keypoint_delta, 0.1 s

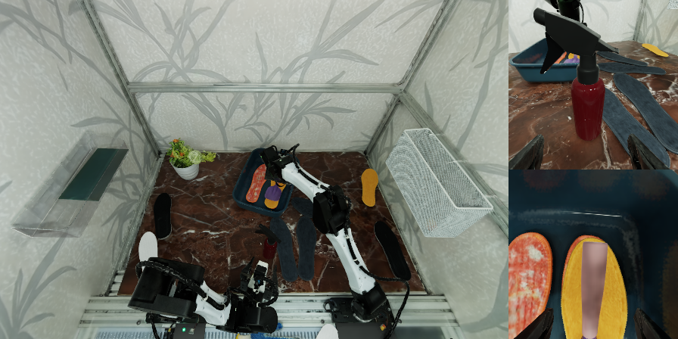R 120 831 651, 17 84 52, 96 -1 -29, 73. L 32 792 235, 32 18 93, 94 2 -33, 74. Camera 889, 0 77 64, 100 0 0

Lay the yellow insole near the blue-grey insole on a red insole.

R512460490499493511507494507 L500500500504500499496500502
